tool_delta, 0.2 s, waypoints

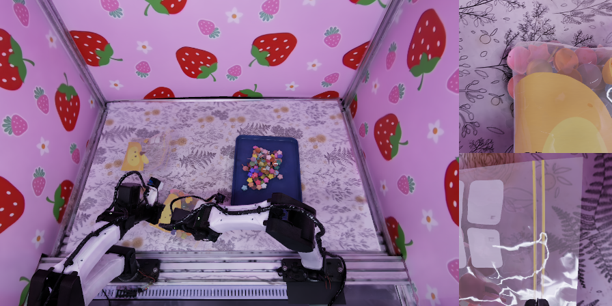R -95 947 310, -7 95 32, 90 20 -40, 2. L -260 943 381, 39 78 48, 89 -19 -41, 3. Camera 979, -1 84 55, 100 1 0

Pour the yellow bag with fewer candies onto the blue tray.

R521515458496505499498 L526518472502503502497
